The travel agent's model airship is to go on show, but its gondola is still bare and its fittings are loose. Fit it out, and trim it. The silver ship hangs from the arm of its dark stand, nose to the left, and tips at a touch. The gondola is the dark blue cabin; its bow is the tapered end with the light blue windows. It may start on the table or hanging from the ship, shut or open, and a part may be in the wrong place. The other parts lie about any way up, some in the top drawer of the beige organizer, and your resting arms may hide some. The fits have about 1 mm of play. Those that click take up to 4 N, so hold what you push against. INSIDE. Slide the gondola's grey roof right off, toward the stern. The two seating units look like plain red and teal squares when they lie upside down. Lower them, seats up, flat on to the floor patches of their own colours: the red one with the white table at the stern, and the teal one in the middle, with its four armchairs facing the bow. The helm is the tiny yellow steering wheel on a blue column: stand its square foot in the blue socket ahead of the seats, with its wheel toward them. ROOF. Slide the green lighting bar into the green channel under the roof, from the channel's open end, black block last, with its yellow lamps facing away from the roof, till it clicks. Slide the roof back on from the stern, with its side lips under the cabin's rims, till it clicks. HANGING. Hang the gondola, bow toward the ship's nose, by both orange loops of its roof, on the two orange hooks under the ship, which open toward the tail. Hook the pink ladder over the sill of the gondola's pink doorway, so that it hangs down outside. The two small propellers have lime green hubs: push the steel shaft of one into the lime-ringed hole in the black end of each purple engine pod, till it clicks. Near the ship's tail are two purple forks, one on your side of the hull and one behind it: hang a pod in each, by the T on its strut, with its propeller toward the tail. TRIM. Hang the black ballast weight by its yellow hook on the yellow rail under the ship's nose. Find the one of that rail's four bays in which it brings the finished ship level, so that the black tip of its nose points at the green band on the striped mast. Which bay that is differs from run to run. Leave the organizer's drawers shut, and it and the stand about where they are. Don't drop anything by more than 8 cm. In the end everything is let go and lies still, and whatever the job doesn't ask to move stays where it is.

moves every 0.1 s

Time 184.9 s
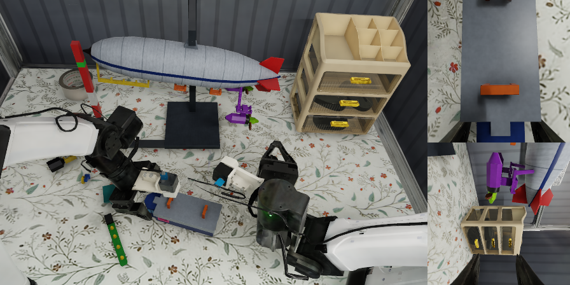C551 R538635354515508598505400508037 L477673337551585484469501405066

L502512499
L501510499
L501509499
L500509498497500502500
L500508498497500502500
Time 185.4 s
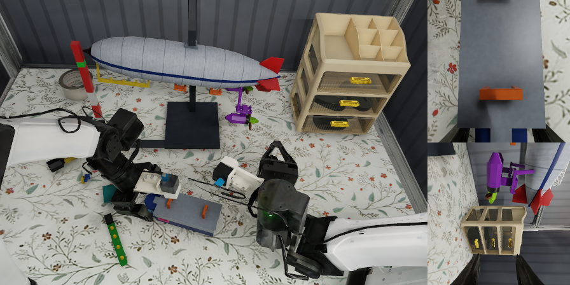C551 R538635354515508598505400508037 L477675337551584484469500405066

L500507499
L500502501
hold
L500499502
L500499502
L500499503
L500499503
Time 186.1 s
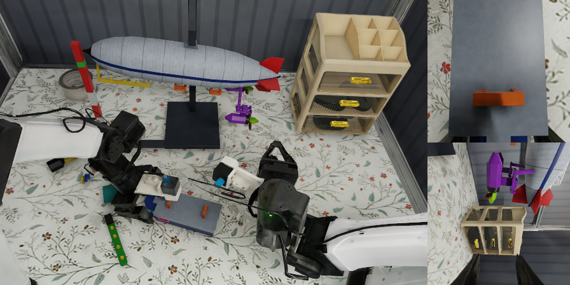C551 R538635354515508598505400508037 L477676337551584482469499405066

L500499502
hold
hold
hold
L499500501501500500466
L499500501501500500466
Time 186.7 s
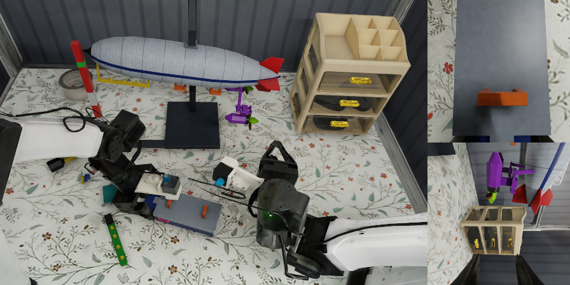C551 R538635354515508598505400508037 L477676337551584483469499405046

L499500500501500500481
L499500500500500500491
L499500499500500500491
L499500499500500500491
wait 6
R494504496494498505540
R488507491487495509540
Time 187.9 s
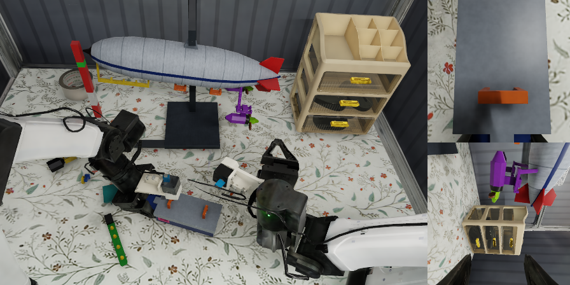C551 R538636353516511598506401510066 L477676337551584483469499405041

R483507488483493514526
R479510485479491517506
R482520483476490515500
R484525481474490514500
R485522480474490515500
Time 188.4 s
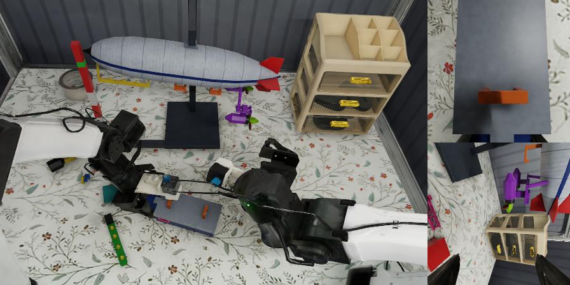C551 R531638349503535594521408533082 L477676337551584483469499405042

R484518479475490517500
R483514479475490518500
R483512480475490519500
R480511481475490519500
R480510481475490520500
